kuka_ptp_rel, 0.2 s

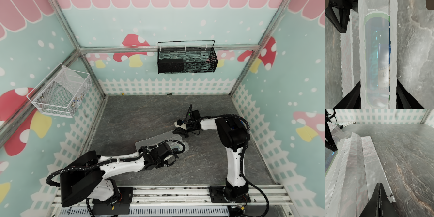R joints 16 127 69 -6 -62 -61, 366 -41 14, -6 90 -43, 100 7 0, 0. L joints -60 86 40 -16 -13 19, 199 44 32, 43 -27 -86, -89 -31 -34, 55. Camera -58 45 796, 63 0 -77, -1 -100 0

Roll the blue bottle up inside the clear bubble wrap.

R: PTP_REL {A1 -0.02, A2 0.12, A3 0.17, A4 -0.09, A5 -0.01, A6 -0.04}
L: PTP_REL {A1 4.94, A2 0.73, A3 3.45, A4 -4.52, A5 7.84, A6 1.55}
L: GRIP(42.1)
